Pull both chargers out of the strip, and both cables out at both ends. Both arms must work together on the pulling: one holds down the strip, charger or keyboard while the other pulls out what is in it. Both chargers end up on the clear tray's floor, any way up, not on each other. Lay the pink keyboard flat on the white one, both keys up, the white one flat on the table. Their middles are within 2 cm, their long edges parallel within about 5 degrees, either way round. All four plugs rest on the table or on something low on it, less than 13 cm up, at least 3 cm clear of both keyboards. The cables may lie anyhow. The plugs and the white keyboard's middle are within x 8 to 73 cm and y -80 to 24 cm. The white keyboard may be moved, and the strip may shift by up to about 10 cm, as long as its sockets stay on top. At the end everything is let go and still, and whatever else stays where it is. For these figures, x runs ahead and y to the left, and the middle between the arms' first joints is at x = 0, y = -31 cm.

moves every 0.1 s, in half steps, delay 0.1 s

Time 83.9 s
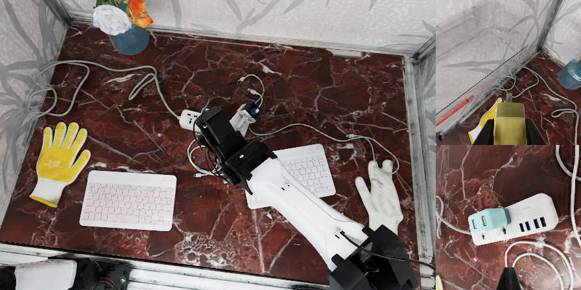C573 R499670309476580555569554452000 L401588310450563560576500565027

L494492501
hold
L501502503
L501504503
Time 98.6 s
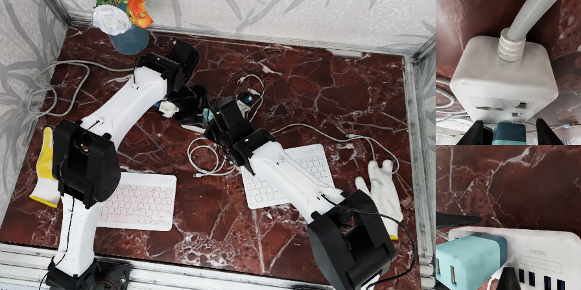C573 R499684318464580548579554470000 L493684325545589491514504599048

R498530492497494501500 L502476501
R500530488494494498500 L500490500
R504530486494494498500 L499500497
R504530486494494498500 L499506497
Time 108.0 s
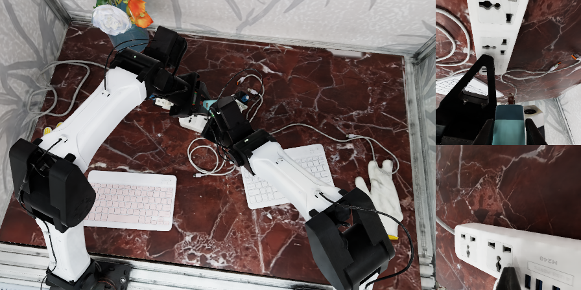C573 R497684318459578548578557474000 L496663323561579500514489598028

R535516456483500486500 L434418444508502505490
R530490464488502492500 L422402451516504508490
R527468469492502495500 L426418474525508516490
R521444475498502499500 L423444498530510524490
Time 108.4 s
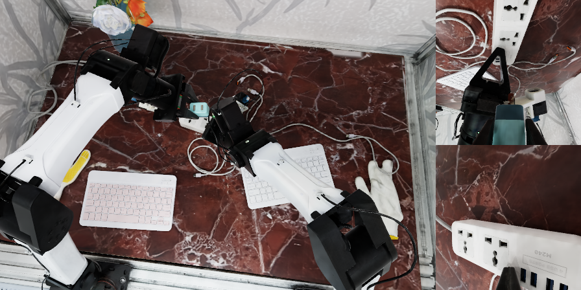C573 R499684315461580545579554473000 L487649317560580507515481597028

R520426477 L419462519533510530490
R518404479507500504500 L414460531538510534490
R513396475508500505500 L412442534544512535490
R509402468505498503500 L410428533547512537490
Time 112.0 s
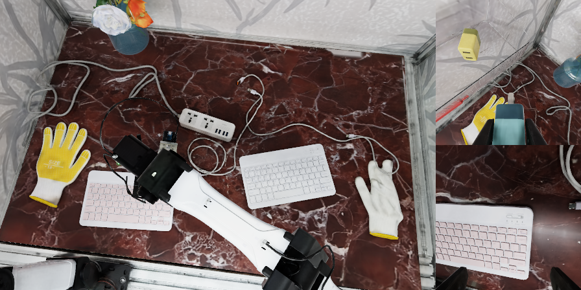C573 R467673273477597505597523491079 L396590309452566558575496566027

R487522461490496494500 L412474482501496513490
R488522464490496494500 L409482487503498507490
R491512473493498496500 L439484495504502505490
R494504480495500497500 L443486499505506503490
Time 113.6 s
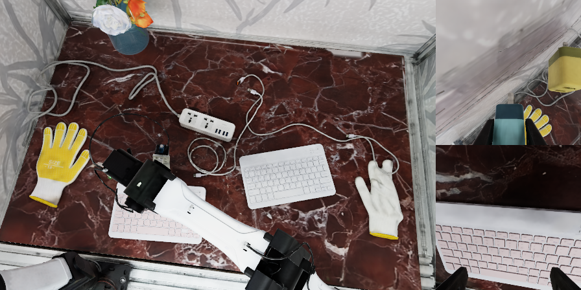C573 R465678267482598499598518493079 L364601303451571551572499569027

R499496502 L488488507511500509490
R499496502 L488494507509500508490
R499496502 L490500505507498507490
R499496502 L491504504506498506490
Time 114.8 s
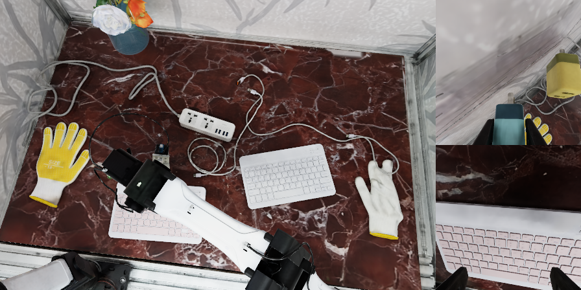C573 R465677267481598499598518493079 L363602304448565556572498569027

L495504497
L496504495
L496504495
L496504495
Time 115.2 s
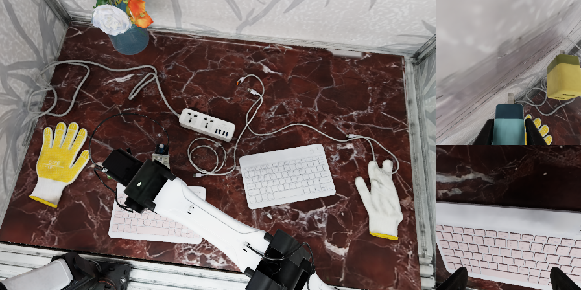C573 R465677267481598499598518493079 L362602304448565556572498569027

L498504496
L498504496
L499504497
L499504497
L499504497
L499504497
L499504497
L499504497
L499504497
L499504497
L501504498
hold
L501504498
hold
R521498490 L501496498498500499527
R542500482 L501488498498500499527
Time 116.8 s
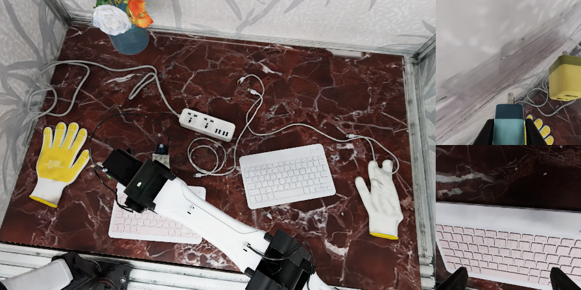C573 R465677267482598499598518493079 L362602304448565555572499570029

R559498474 L501484498499502497524
R554492478502502504500 L502470511506504502500
R548494483505502508500 L505458515508506503500
R552502486503502507500 L507446519511506505500
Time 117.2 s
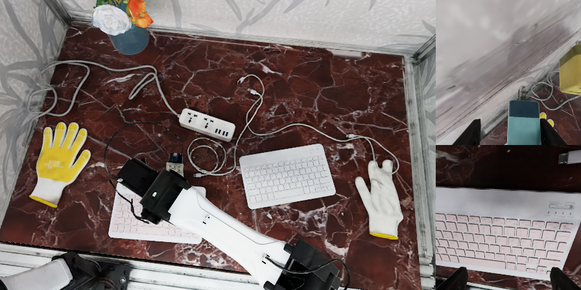C573 R476676261483599498598516492079 L362603301448570550570501571053

R555506485502502504500 L511416519514506504500
R550506485 L516392520516504505500
R533506490504500505500 L519398519516504505500
R517506496 L544424509514504504500
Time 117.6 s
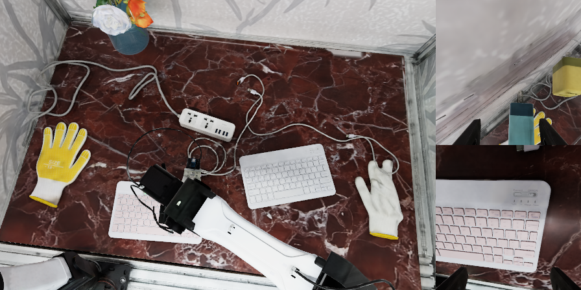C573 R485676257483599498598517490079 L361592302447568551570501571053

R503508502 L573454501511504502500
R500510504 L576460503513504501500
R503510502 L582452498521502504500
R506510502 L583444489527498506500
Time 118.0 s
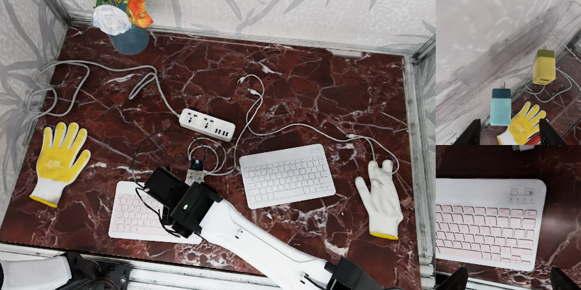C573 R485676258481598500598519491079 L372592302450571550573503569053

R506510502 L590448486527496506500
R504508500 L567450495527496506500
R503504499 L563464495524496503526
L565476494521496501526
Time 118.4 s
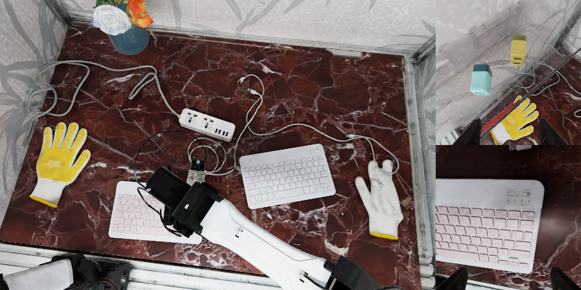C573 R486677258482598500598518491079 L384589299448567553573503568065

L575480491520498498514
L578492486515504495500
L566506478513506491500
L558518476506508490500
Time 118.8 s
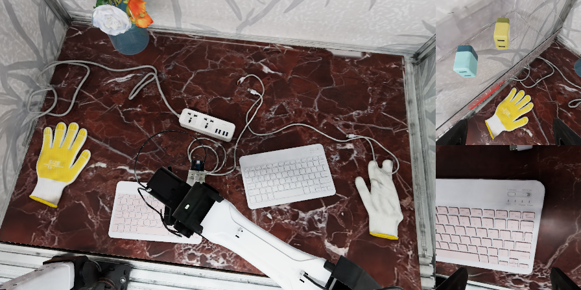C573 R485677258481598500598519491079 L396593296451569553576505565079

L559528478503512488500
L558534483502516485500
L560542484499518483500
L549522493505514484500
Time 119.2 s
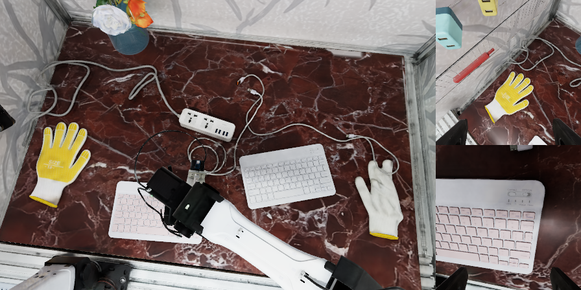C573 R485677258481598500598519491079 L403603291456576548580509559079

L554520497505516482500
L558528494503518481500
L567544488500522478500
L556526493503518481500
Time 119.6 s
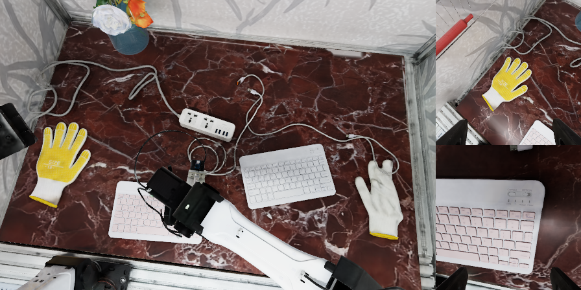C573 R485677258481598500598519491079 L409612287463582544585510552079

L557524496504518479500
L562530497502518478500
L572546491498522477500
L559526500504518479500
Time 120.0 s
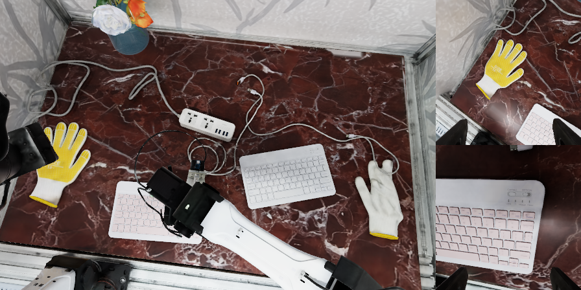C573 R485677258481598500598519491079 L415621283471587539590511543079

L561526501505516477500
L564530500503516476500
L573544494497520475500
L562526504502516478500
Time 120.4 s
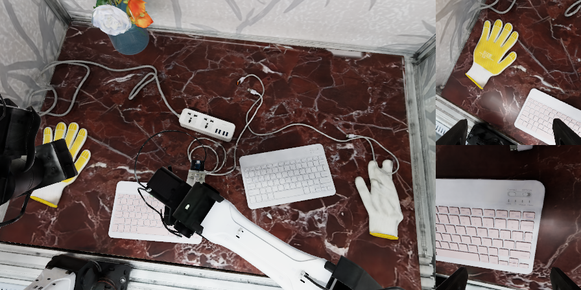C573 R485677258481598500598519491079 L422630279478592532593510534079

L563528505503516476500
L567532503502516475500
L577546495498520473500
L564528503502514475500
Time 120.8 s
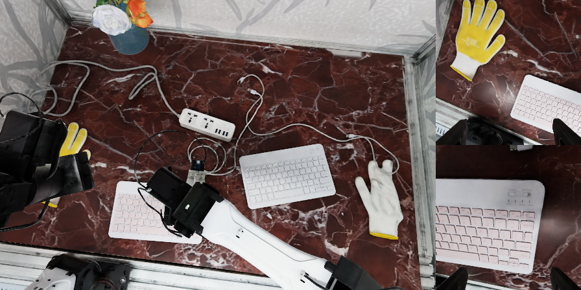C573 R485677258481598500598519491079 L427637276484595526596508527079

L564528503502514475500
L568532501500516474500
L577550495494520472500
L565532501500514474500
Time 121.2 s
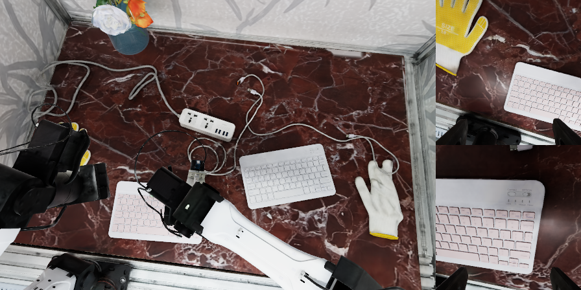C573 R485677258481598500598519491079 L434648272492598517598505517079

L557536503500516474500
L556544502498518473500
L553552498496520473500
L543556499496522473500
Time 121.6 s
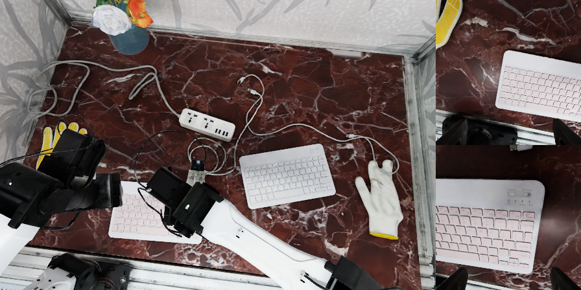C573 R485677258481598500598519491079 L437656269497599511599501512079

L536554504497522472500
L529552507498522473500
L529528514503516476500
L530520519507516478500
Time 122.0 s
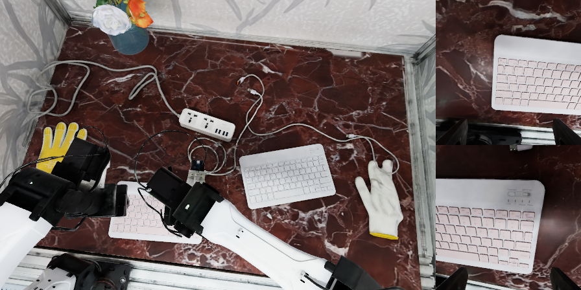C573 R485677258481598500598519491079 L437667265504600501600496505079

L529518521507516478500
L523522517505514482500
L523520517504512483500
L524512518506510483500
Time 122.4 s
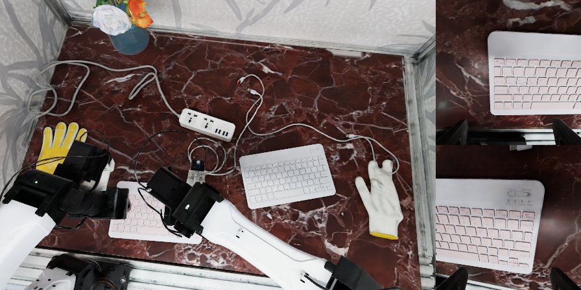C573 R486677258481598500598519491079 L437673263507600498600493499079

L525510521506508483500
L523508520506508483500
L523508520505508484500
L521508518507508485500
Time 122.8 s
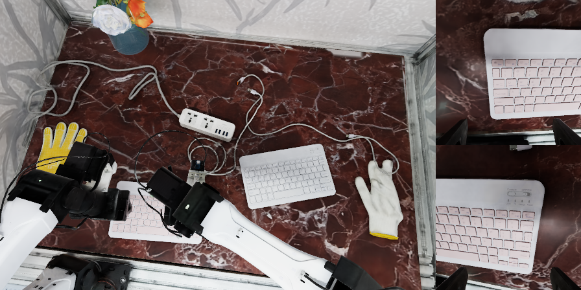C573 R486677258481598500598519491079 L437676263509599495599490497079

L523504520507506485500
L523500520509504487500
L524494522509502487500
L524492522510502488500
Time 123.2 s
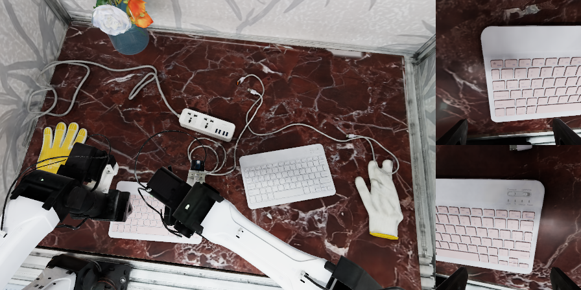C573 R486677258481598500598519491079 L437677263510599494599490495079

L524492522509502487500
L524492522509502487500
L521492518508502488500
L515494514507500493500
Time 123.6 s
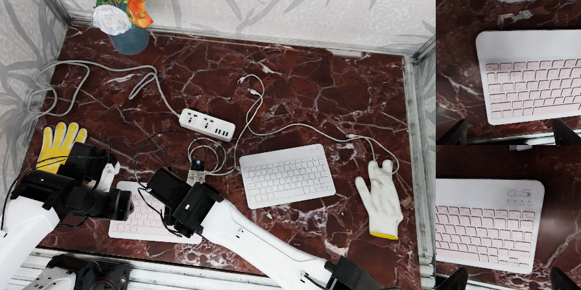C573 R486677258481598500598519491079 L439677264514599496599486494079

L510494511505500496500
L505494508
L502494504
L502494504
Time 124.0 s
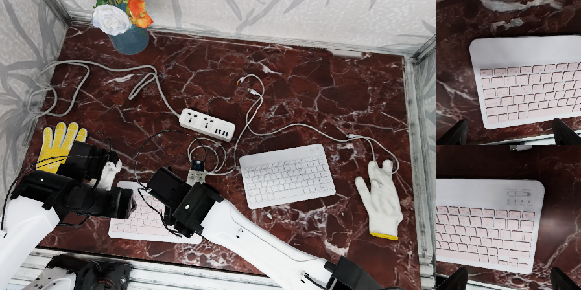C573 R486677258481598500598519491079 L440677265516599497599484494079

L501496503
L501496503
hold
hold
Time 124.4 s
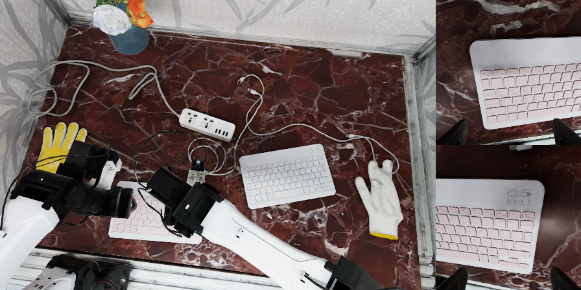C573 R486677258481598500598519491079 L440677265516599498598484494079

hold
hold
hold
R501520503 L497520498
R500540504 L497540498
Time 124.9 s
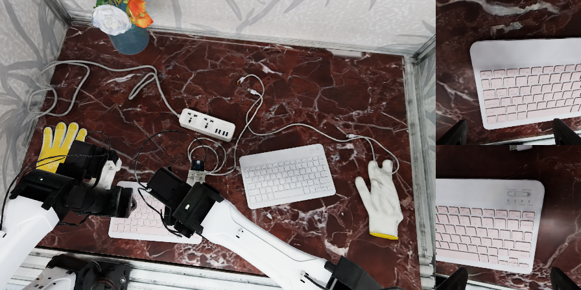C573 R486677257481598500598519491079 L440676266516599498599484494079

R498556506 L495560497499502502500
R494564513 L494574491
R491562513 L493566496
R491560513 L496552500
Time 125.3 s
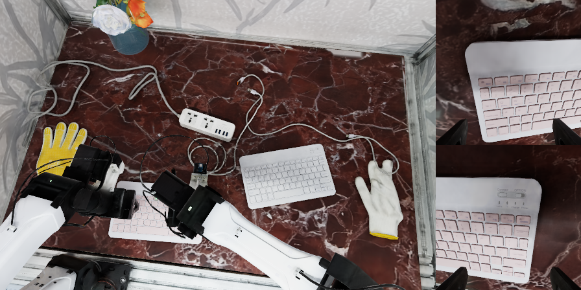C573 R487683257481598500598518491079 L440685265516599497599484494079

R491554511 L498542503
R491550511 L497542501
R492548509 L495540497
R496546507 L494536494
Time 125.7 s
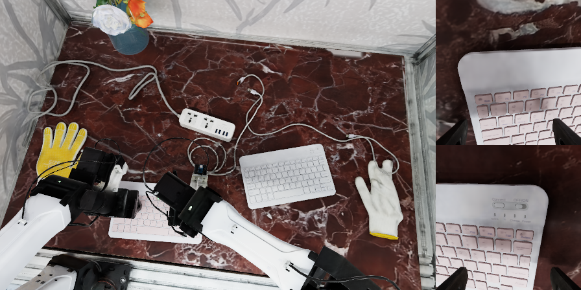C573 R486688258481598500598519491079 L440689266516599499598484494079

R494538506 L497526493
R491530506 L501520491
R487526506 L503522488
R484526506 L508522488
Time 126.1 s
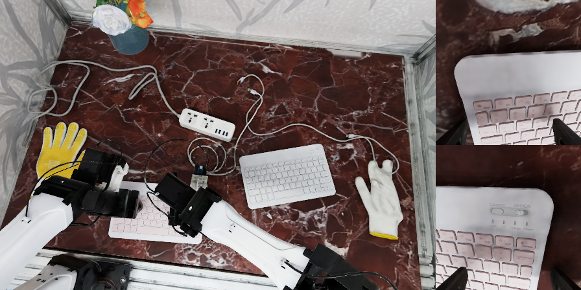C573 R486690258481598500598519491079 L440690266516599499599484494079

R480524506 L510518488
R479520508 L512514489
R479516510499500502500 L510512488495500497500
R478512512500500504500 L511510486494502494500
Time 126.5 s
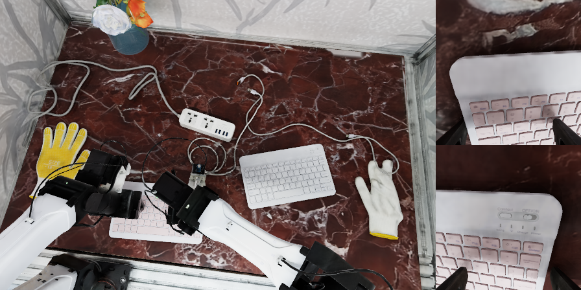C573 R485690259481598500598519491079 L441690266514599500599486493079

R480514509 L510510488494502494500
R475512510500500507500 L513508487494502491500
R472510511502500508500 L514508485493502488500
R468508513502500511500 L517506485492502486500
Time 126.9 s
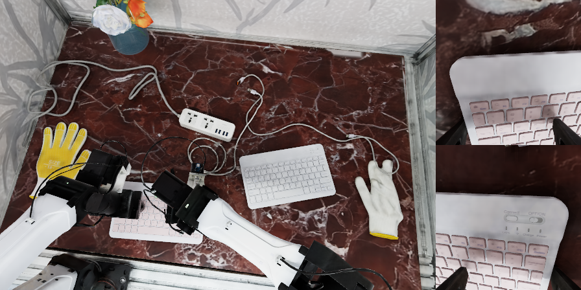C573 R484690259480598501598520491079 L441690266514599500599486493079

R465506513501498513500 L520504484494502484500
R465506513503498514500 L521504485494502484500
R465506513501498513500 L521504485494502484500
R465506513503500514500 L521504485494502484500
R465506513503500514500 L521504485494502484500
R465506513501498513500 L523504486494502484500
R465506513503498514500 L521504485492504486500
R467506515504498512500 L520506484492504486500
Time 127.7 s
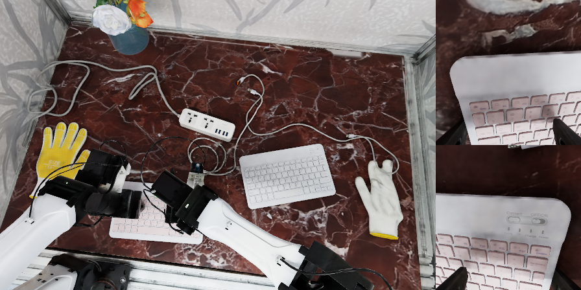C573 R484690259480598501598520491079 L441690266515599500599485494079

R465504513504498512500 L520506484494504487500
R467506515504500512500 L520506484494502487500
R452480519506498525500 L527490484491504477500
R440456523508498536500 L535474482490504467500
R429424526510496544500 L542454482491504459500
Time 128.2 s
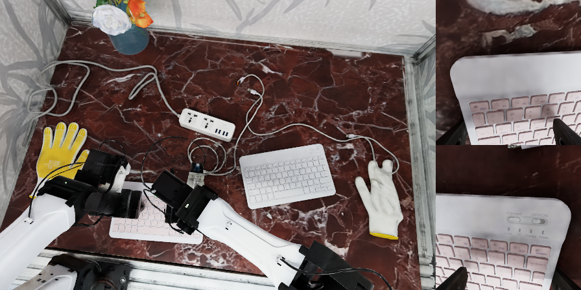C573 R484690259479598500597521490079 L441690266517598499598483495079

R417394526513494554500 L547434485492506452500
R421364520514492556500 L546418494497508456500
R419374515514490552500 L545434496498510463500
R423366510511488550500 L546432494498510463500
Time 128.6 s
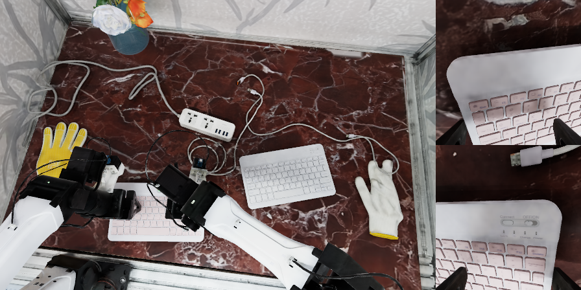C573 R484682262473596503596527489080 L441682265526597497597474497080

R422370507509488549500 L545426489495510463500
R421360509509488549500 L543412492497508465500
R420372511510488547500 L544426495498508466500
R421394509511488545500 L544450490498508470500
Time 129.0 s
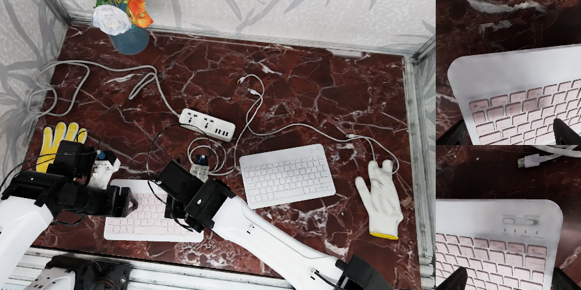C573 R484673262470595502595530489080 L441674266529596498595471496080

R420416506511488542500 L545472486495508471500
R420428506511488542500 L545476486495506471500
R421428509511490542500 L544476490497506472500
R420428511511490542500 L544476490497506472500
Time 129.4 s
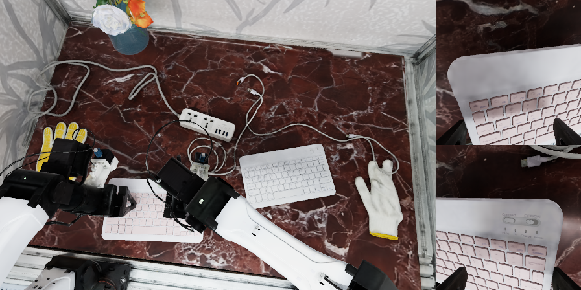C573 R484672261470595502595530489080 L441673265530595497595470496080

R420428511514490542500 L544476490497506472500
R420426511514490542500 L543476492497506472500
R420426511514490542500 L545476493498506473500
R419426512514490542500 L545476493498506473500
R425422514514490542500 L548472495498506473500
R429418514514488542500 L553466496498506473500
R442416517512488541500 L565462499498506473500
R455414521512486541500 L576458503498504473500
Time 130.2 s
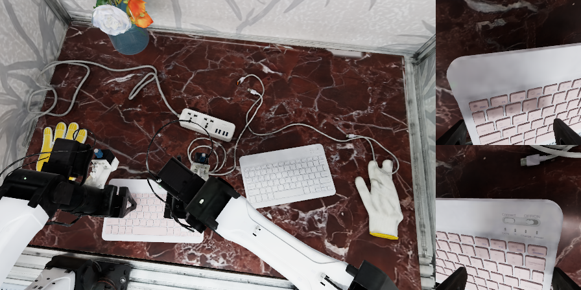C573 R485671261470596501595530489080 L442672265530595496595470495080

R471418524512484541500 L593458510498502473500
R481422526512482541500 L602460515498500473500
R493436522512480541500 L616466522498498473500
R502448520510478540500 L624470532503496473500
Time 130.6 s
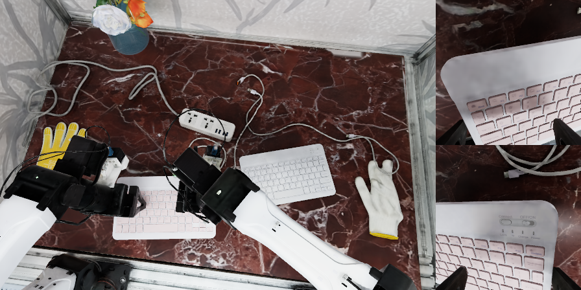C573 R493668264470595502595530489080 L449670265530595495595470494080

R484454514509480539500 L606472534506496473500
R485458516510478537500 L608470543508492472500
R491462518508478536500 L615468550511492471500
R495464516506478535500 L620468550513494473500
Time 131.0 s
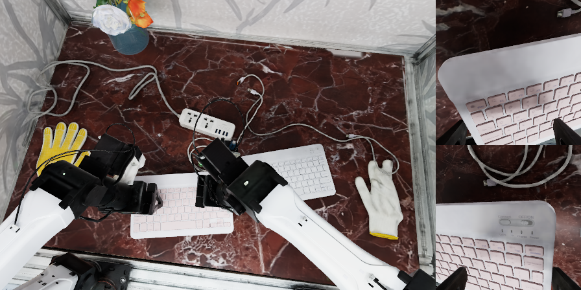C573 R504668267469595500595531492080 L461670266531595492595469498080

R504462517506478535500 L627466557516494472500
R507464512506476535500 L632464561518494471500
R508466505505476534500 L634462564520494472500
R514466504503476533500 L640462568523494472500
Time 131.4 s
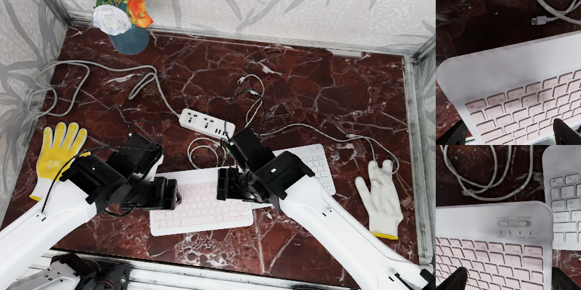C573 R516669272469595500595531494080 L472670268531595492595469501080

R515468502500474533500 L643460570523492472500
R518472497498474532500 L646460569524492470500
R522472495497474531500 L650460570524490470500
R523472491497474531500 L652458571524490470500
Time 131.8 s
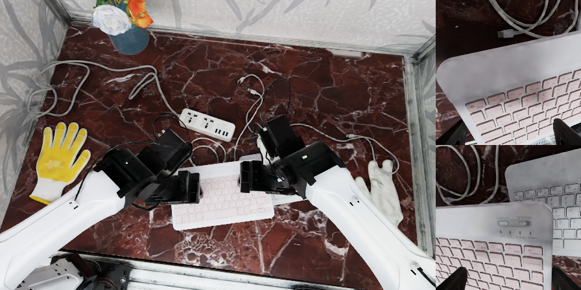C573 R527669275468595500595532496080 L483670271531595493595469503080

R496470483497476531500 L626458563524492470500
R493472481494478532500 L624458562525494468500
R497472482494478532500 L629458561524494470500
R516472489494480532500 L651458565524494470500
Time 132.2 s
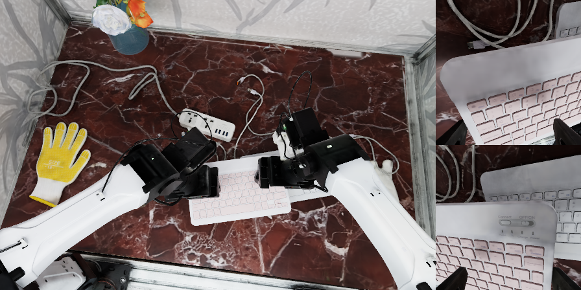C573 R538670278468595498595532500080 L495669274531595496595469507080

R497472486494482532500 L632460558522496469500
R485474486494480532500 L620460553522496469500
R487474494496478533500 L625458553522494469500
R506474506497480534500 L646456557522494469500
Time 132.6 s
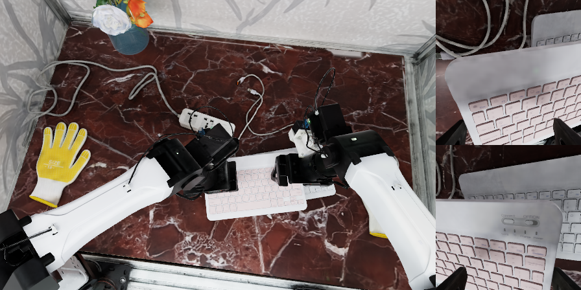C573 R548669279468595497595532503080 L505669278532595498594468510080

R491476504496482533500 L631460548521496471500
R473478494496482533500 L613460539519496470500
R474490493494482532500 L616470538518496471500
R493500496493482533500 L636480544519496470500
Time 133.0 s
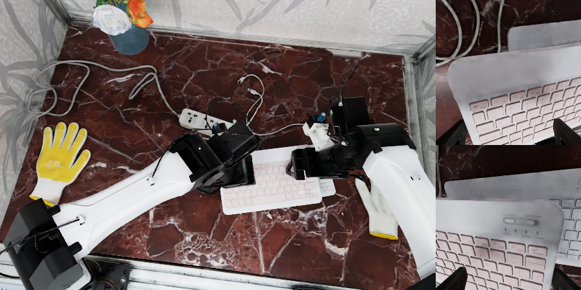C573 R556669283469595499595531506080 L512669280532595500594468512080

R490502494491486532500 L631482543519498470500
R485504490491484532500 L628486541519498470500
R476500489491484532500 L620482543520496468500
R473498490491486532500 L619478545520496468500
